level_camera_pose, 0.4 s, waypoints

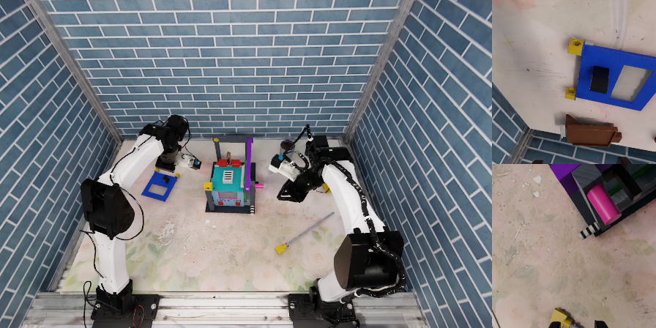R 108 664 406, -56 82 9, 52 27 81, 23. L -310 708 578, -32 89 34, -19 29 -94, 47. Camera 875, -1 78 63, 100 2 0
R527666352444582509552527581023 L422677395468589534481529406047

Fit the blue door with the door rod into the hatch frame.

R530669343459591508572527563024 L417693395455587522471509405048
